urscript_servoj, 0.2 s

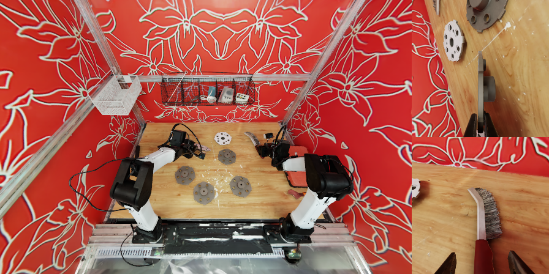R joints -4 109 45 32 -15 -9, 472 -298 70, 85 19 -48, 22 -98 1, 57. L joints -15 102 61 -6 19 100, 429 131 107, 55 -49 -68, -61 32 -72, 6. Camera -60 64 791, 64 1 -76, 0 -100 -1
servoj([-0.0721, 1.9007, 0.7912, 0.5621, -0.2558, -0.1577]) # right
rq_move(98) # right
servoj([-0.2669, 1.7812, 1.0719, -0.0997, 0.3374, 1.7431]) # left
rq_move(239) # left

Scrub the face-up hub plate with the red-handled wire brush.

servoj([-0.0749, 1.9103, 0.7926, 0.5326, -0.2510, -0.1583]) # right
rq_move(101) # right
servoj([-0.2682, 1.8084, 1.0085, 0.1391, 0.2882, 1.7826]) # left
rq_move(255) # left
